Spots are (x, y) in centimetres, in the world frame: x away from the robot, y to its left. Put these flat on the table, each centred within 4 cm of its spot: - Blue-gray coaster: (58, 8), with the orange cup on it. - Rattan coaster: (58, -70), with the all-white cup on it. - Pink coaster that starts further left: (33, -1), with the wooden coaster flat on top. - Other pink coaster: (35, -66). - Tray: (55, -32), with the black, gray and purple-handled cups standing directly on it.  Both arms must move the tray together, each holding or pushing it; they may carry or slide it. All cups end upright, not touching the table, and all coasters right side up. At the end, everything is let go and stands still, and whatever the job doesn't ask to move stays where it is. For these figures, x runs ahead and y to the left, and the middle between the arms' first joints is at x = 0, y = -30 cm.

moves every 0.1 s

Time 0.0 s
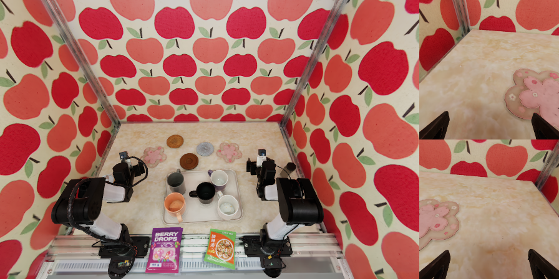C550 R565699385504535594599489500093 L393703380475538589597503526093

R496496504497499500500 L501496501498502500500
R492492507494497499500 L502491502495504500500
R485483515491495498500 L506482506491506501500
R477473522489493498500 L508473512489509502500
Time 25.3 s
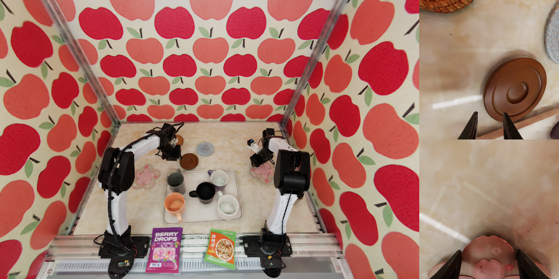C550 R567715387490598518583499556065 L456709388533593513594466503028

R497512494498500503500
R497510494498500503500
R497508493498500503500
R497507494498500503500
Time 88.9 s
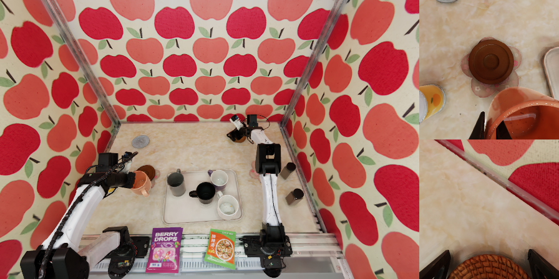C550 R536716448445563555571499571092 L407688350506587550599502485013

R512515483495499498500 L490494532502500496490
R516516484495498498500 L492493533503500497490
R519516484495497498500 L492494535502499496490
R523517482495496498500 L488495541502498496490
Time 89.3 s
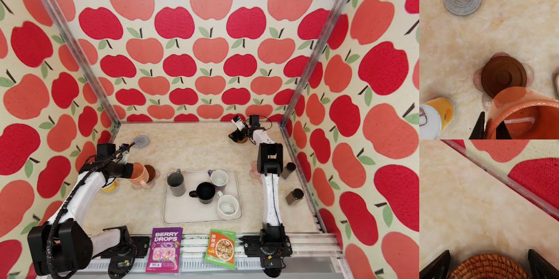C550 R539716447444562555569499572092 L402687360503586550599502490013

R520518483494496498500 L490496533502498496490
R521518482494496498500 L491495533502497496490
R520519481494496498500 L491495534501496496490
R523520480494496498500 L487496541501495496490
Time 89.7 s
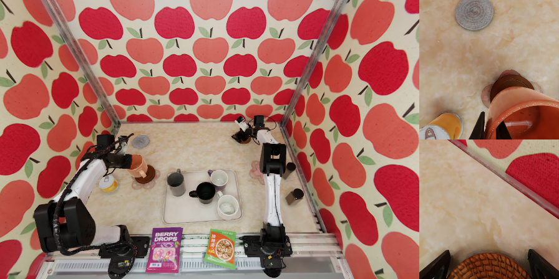C550 R544716445441561553566499575092 L398686372501586551600502494013

R520520482493497497500 L489497532501496497490
R522520481493498497500 L488498531501495497490
R523520481493500497500 L488498533500494497490
R525520481493500497500 L485498540500493497490
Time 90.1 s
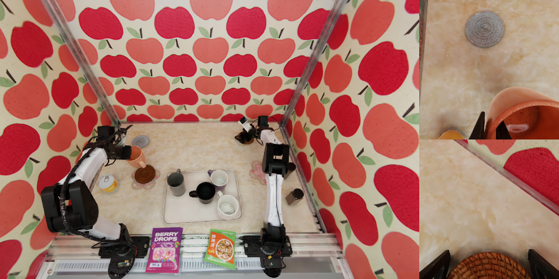C550 R548716444440561552565499576092 L394685381499585552600501499013

R522520482493501497500 L488500531500494498490
R523521481493501497500 L488500529499494498490
R523521480493501497500 L487500531499494497490
R525521479493501497500 L485500539499493497490
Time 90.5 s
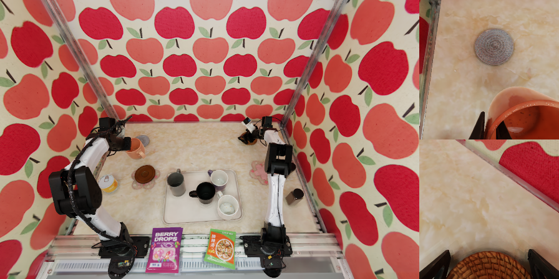C550 R554716443440561552565499576092 L389684395495584554600502507013

R522521481493501497500 L488503528498494497490
R522521480493501497500 L489505525497494497490
R522521480493500498500 L489506526496493497490
R524521479493500497500 L487505534496492497490
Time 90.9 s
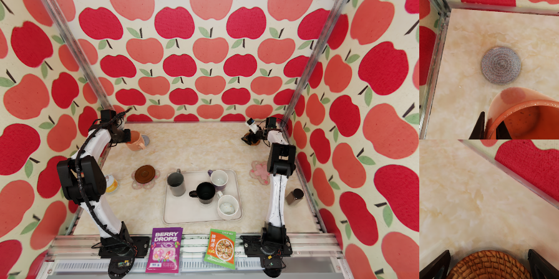C550 R559716441440561553565499576092 L385683407491584554599502514013

R521521480492500497500 L490505526497494497490
R523521479492500497500 L491507524496494497490
R524521479492500497500 L491508524495493497490
R526521479493500497500 L489508530496493497490
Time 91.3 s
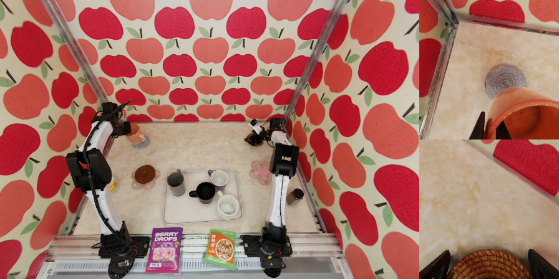C550 R563716440439560552564499577092 L381683417488583554598501520013

R531520478493499497500 L490514529496493497490
R534521477492499497500 L493520523495494497490
R532522478492499497500 L497528511494496497490
R526521481493498499500 L500534501494498497490
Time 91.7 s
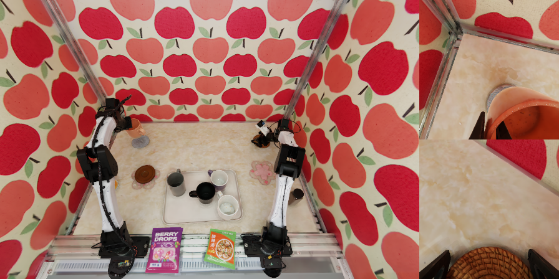C550 R575715436442563551565498576092 L377686428484583554596501527013

R512521485494497500500 L502536494494499497490
R502522487494497500500 L502537495496500497490
R496514489495497501500 L503533498
R495507491495498501500 L502528501
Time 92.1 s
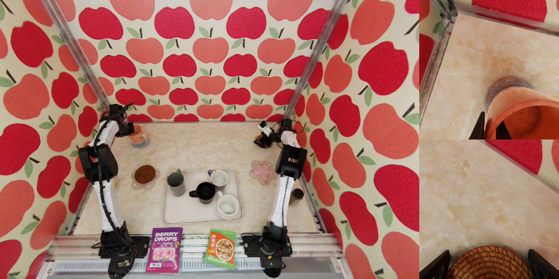C550 R578715435442564550564498577092 L378697426485586549596501528013

R495501491495498501500 L502516503
R495497493495498501500 L502508504
R496494495496498501500 L502503503
R497495495497499501500 L502504501
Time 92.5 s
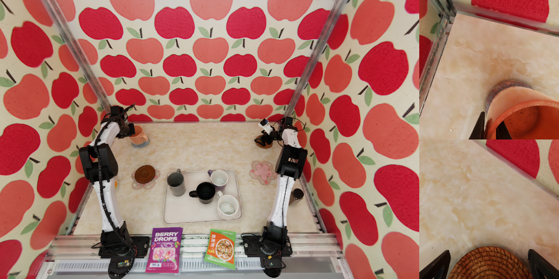C550 R578711435441564550564499577092 L378699427485585550596501528013

R497502494496499501500 L503505499
R496505492495499501500 L503506498
R496501494496499501500 L502506498
R497499496 L502505498
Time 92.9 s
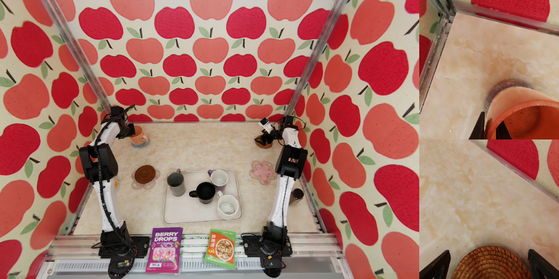C550 R577709435441564549564500577092 L378699427485585550596501528013

R497499496 L502503499
R497503496 L502502499
R496507495497499501500 L501502499
R496508495
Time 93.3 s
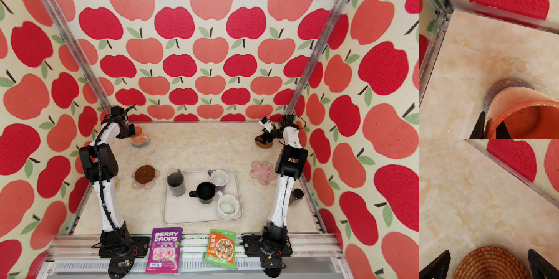C550 R577708435441564549564500577092 L378700427486586550596500527013

R497508496
R496508495
R497508495
R497508496
R497508496
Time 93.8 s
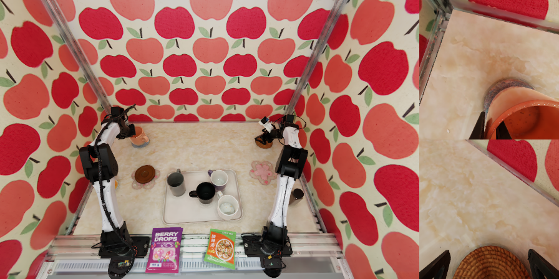C550 R577708434441565548564501577092 L378700427487586550596499527013

R497507496
R497507497
R498505498
R499502500
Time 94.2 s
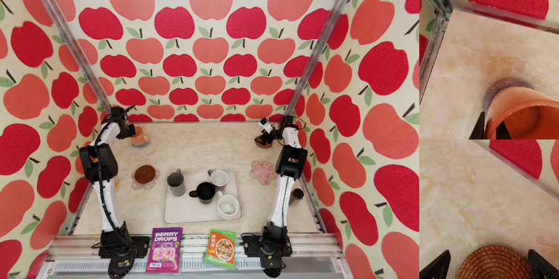C550 R577709434441565547564502577092 L378700427487586550596499527013

hold
hold
hold
hold
hold
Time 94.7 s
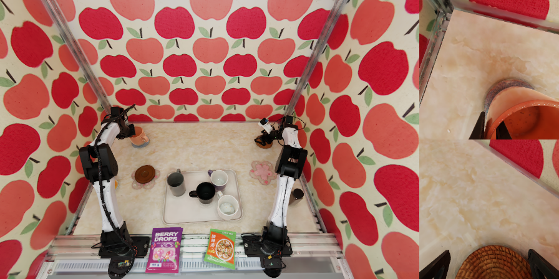C550 R577710433440565547564503577092 L378700427487586550596499527013

hold
R500498501
R500497501
R497491495500501499500 L500500500500500501524
R494485489 L501499500500500501524
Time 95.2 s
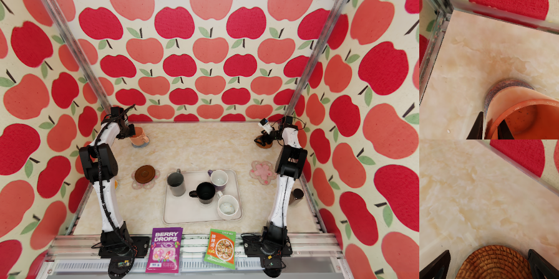C550 R577710433440565546563503577092 L378700427487585550596499527016

R489472479499503498500 L500500500500500501520
R488450477502505496500 L501502496
R483437469503508495500 L501494495
R482431466504509494500 L501485495
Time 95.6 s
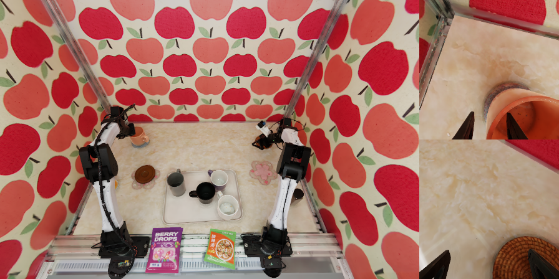C550 R570705420441569542565509575092 L378699428486584552596499527036

R480437460504510494460 L501474495
R480444457503511494460 L501467495
R479457452501512494463 L503466492496500500500
R478463450500512495483 L504469488494500499500
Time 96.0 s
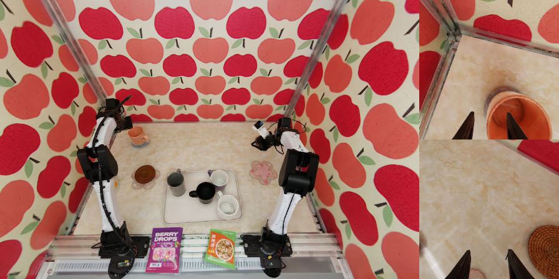C550 R560691403447572545570507571041 L378683430485581557596499527036

R478469449500512495491 L513485472491501498500
R478472447501513495500 L523506457488502497500
R478477446501513495500 L533525439484503495500
R477480445500513495500 L539515437489504496500
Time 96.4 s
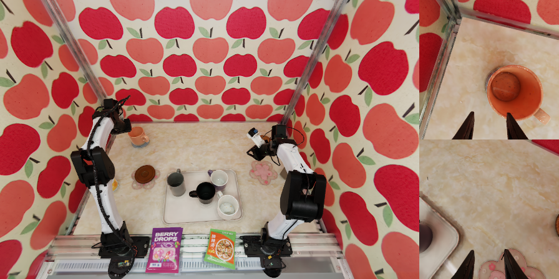C550 R551685386452575545574507567036 L381683419487586549596499527036

R478484446500514495500 L543501442496504496500
R478489445500514495500 L542495447500504496500
R479495443498515496500 L540498449500503496500
R480498442498516496500 L539504448499503496500
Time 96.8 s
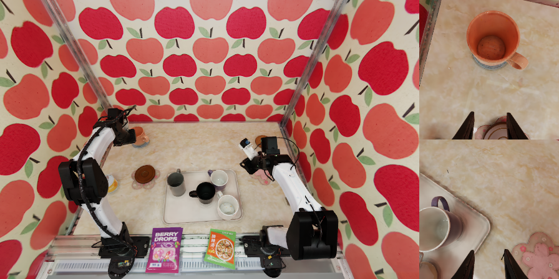C550 R540681366458578547578504563036 L394682399493589546598497522036

R481501442497517496500 L539509447497503496500
R482504442497517496500 L539511445496503496500
R484506443497519496500 L539511444496503496500
R486508444496520496500 L539512443496503496500
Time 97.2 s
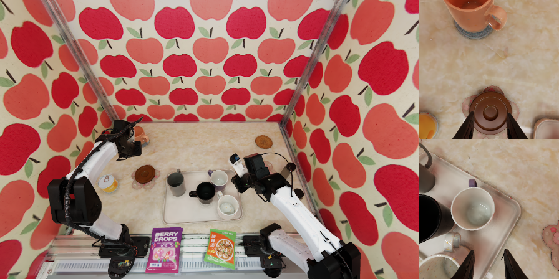C550 R526682342464581545580503560036 L408684379499590544598493517036

R488510446497522496500 L538514442495502496500
R490510449498524496500 L537516442494502496500
R494510456499525497500 L535519441493501496500
R497508463501526498500 L534522439492501497500
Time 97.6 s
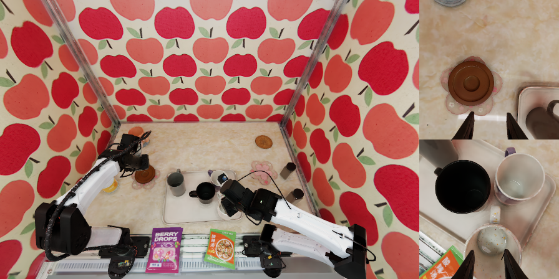C550 R517686320471586541582501557036 L422686362506590544599488511036

R501505474502526499500 L532525437492501497500
R500500481504524501500 L530527436491500498500
R499493490505521503500 L527529437491499499500
R497489495506518505500 L525530440491498500500
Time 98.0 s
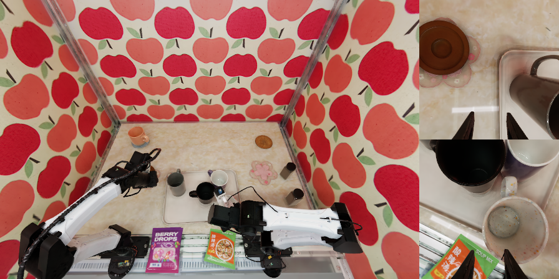C550 R515690310481589541588497548036 L434691346513590541598483505036

R499488503506515506500 L520532446491497501500
R502488507506511506500 L515532451491496502500
R503488510507509505500 L509529460493495503500
R501488510507507505500 L506527466494495503500
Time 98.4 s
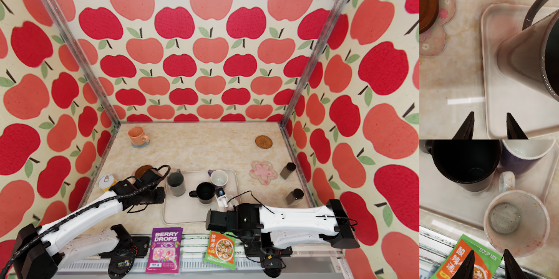C550 R515690308484589543592497540036 L444699329518592534598480502036

R500488510506505505500 L502522476496494503500
R500488510506505505500 L500519482497495503500
R500489509505504504500 L496513490498495504500
R500492506504502503500 L493510494499496504500
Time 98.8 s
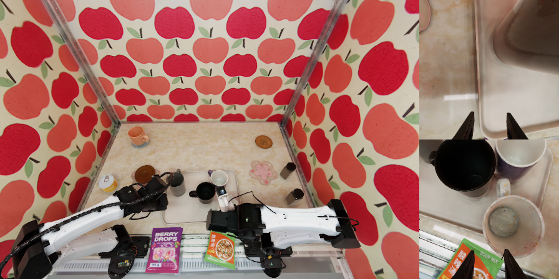C550 R514687310482586547593499537036 L447703324519593532598479504036

R501496504502501501500 L491508497499497505500
L490508496499498505500
L490508496499499506500
L490509496499499506500
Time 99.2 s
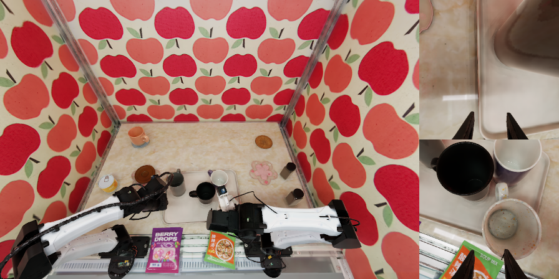C550 R514687310482585549593499537036 L446703324518593533598479506036

L491508496499499505500
L493506496498499504500
L495504497498500503500
L497502498
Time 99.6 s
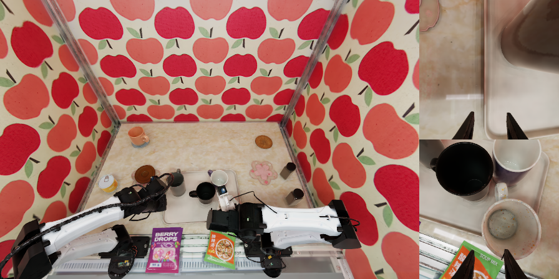C550 R515687310482585549593499536036 L445704324515593533598482507036

L498501498
hold
hold
hold
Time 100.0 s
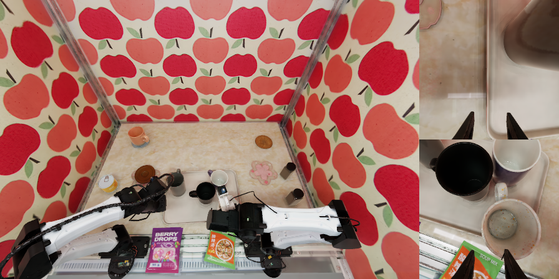C550 R515687310482585549593499536036 L444705323514594532598483507036

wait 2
R495506502
R491512505
R487520509
R486528510
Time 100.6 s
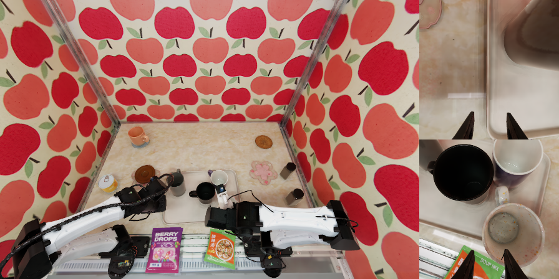C550 R513689313483585549594498535036 L444705323514594532598483507036

R487531511
R486531512
R486526511500498503500
R487522509500498503500
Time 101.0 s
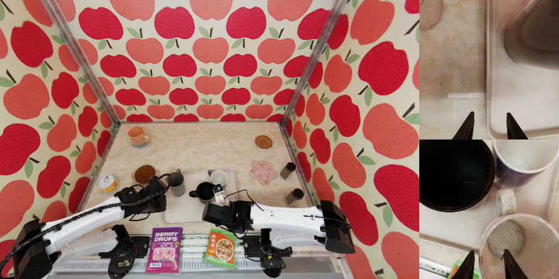C550 R512697317485586549594497534036 L444705323514594532598483507036

R489514505500497503500
R491509502500498502500
R494507500
R496507499
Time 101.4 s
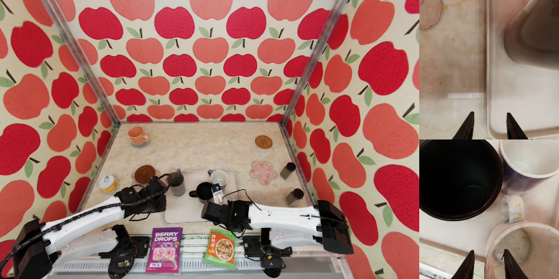C550 R510699318483585550594499535036 L444705323514594532598484507036

R498507498499499500464
R498507498499499500464
R499506498499499500486
R500506498499499500491
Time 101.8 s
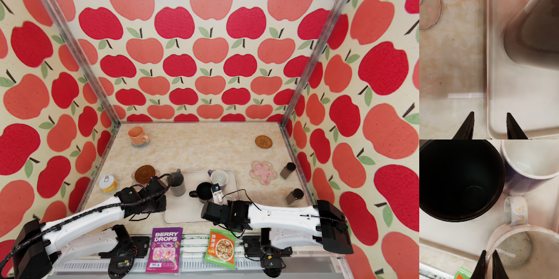C550 R509699318482585550593499536009 L444705323514594531598483507036

R500506498499499500491
R500505498499499500491
R500497498
R500490498
R500479499
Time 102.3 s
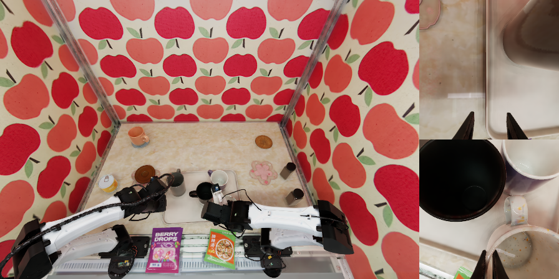C550 R509699318482585549593499536009 L444704323514594531598483507036

R500468499
R500463499
R499463501
R501471503
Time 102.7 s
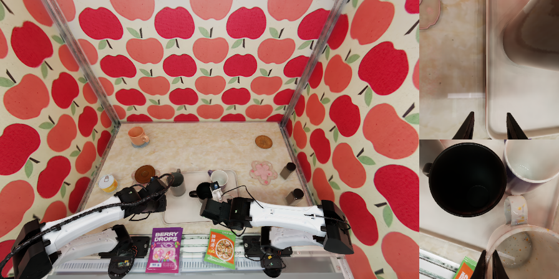C550 R509693317483587546593499538009 L444704323514594531598483507036

R502477504503501501491
R501481504503501502491
R499481505504502503491
R497480506504502504491
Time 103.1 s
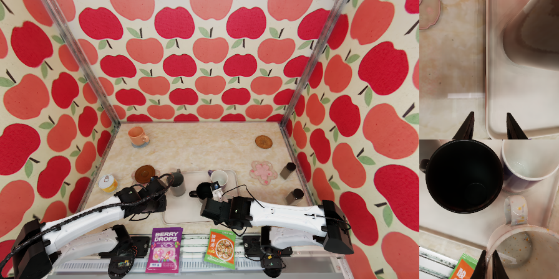C550 R510693316484588545593497538009 L444704323514594531598483507036

R497480506504502504491
R497482506504502504491
R499488505504502502491
R502495504503501500491
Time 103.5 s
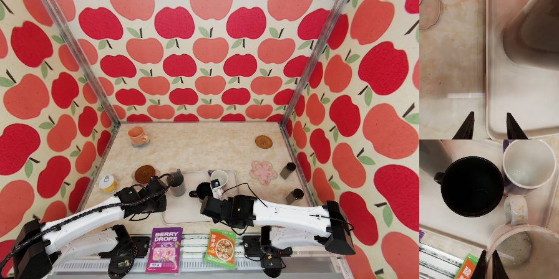C550 R509688317481586547593500537009 L444704323514594531598483507036

R502498503
R501499502
hold
hold
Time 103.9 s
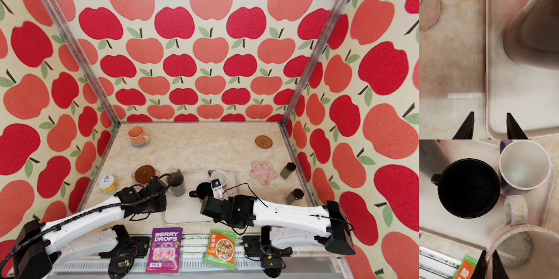C550 R509688317482586548593498537009 L444704323514594531598483507036

hold
hold
R508498498500501501491
R517496495
R531495493500503500491
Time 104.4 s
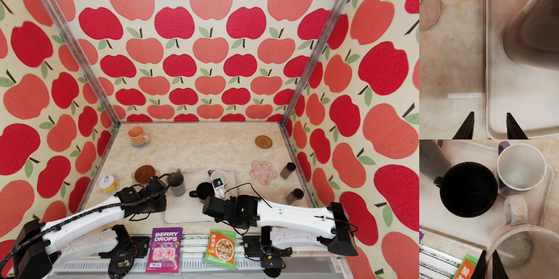C550 R511685317480585549593502536009 L444704323514594531598483507036

R543498493499504498491
R541505494499504495491
R543509501498503493491
R544509509498504493491
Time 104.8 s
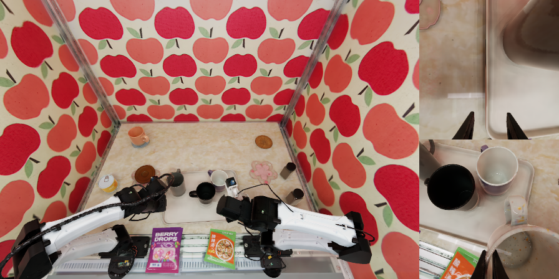C550 R522682318480583552595504530009 L444704323514594531598483507036

R547508513497503493491
R532509505496498494491
R525511507495494494491
R520512513494493495491
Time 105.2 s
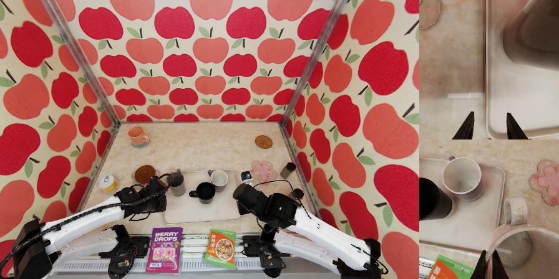C550 R536680323487583554598501521009 L444704323514594531598483507036

R523511522494494496491
R510509516496491498491
R502506520498488501491
R499505526498487503491
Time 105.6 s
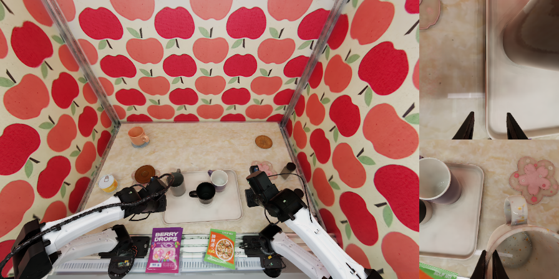C550 R545681328494585552599497517009 L444704323514594531598483507036

R505503537499491504491
R498502531500490504491
R494496535503488505491
R494491541506489506491
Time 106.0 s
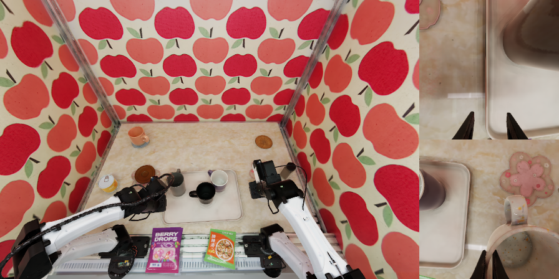C550 R552684337497589545599496515009 L444704323514594531598483507036

R501488549507493507491
R497489542507493506491
R496489543508493506491
R497489546508493506491
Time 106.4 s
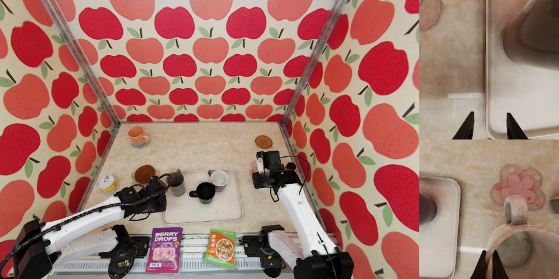C550 R556684347497589545599496514009 L444704323514594531598483507036

R501489553507495506491
R499490545508495505491
R499490546508495505491
R500490547508496505491
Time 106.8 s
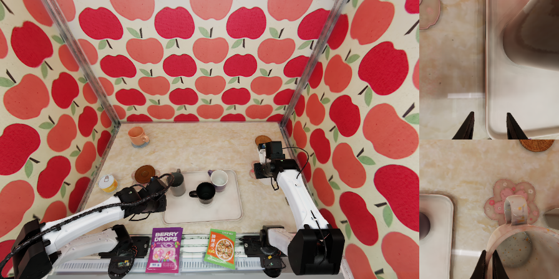C550 R560683358498590545599497512009 L444704323514594531598483507036

R503491554507497505491
R500491546508496505491
R499491546508496505491
R500491547508497506491
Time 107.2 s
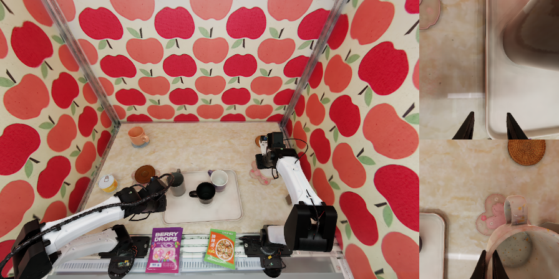C550 R564683369499589545600496509009 L444704323514594531598483507036

R503492554507498506491
R500493545508497505491
R500493545508497505491
R499493547507497505491
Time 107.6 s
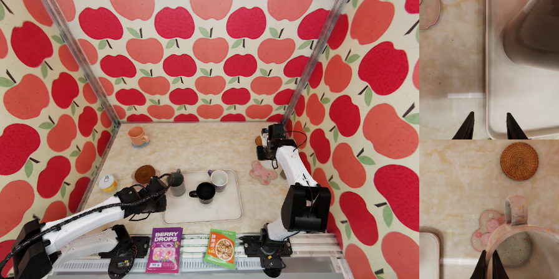C550 R567683380500589546600497506009 L444704323514594531598483507036

R503493555506498505491
R500495544506497505491
R500496541506498505491
R500497542505498505491
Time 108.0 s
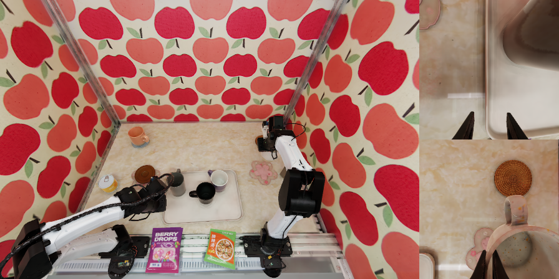C550 R570682392501588547600497505009 L444704323514594532598483507036

R503497551505499505491
R501498542505499505491
R501500538504500505491
R501500539503500505491
